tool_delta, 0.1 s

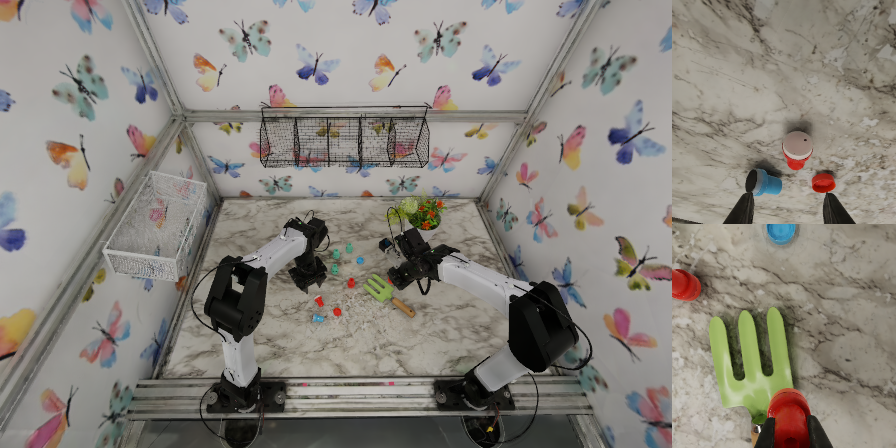R 193 796 443, -23 92 32, 79 -1 61, 17. L -68 804 412, 9 99 -13, 86 -2 52, 42. Camera 887, 1 77 64, 100 -1 0

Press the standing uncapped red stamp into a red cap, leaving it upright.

R502520489502504496483 L494507517500499500501
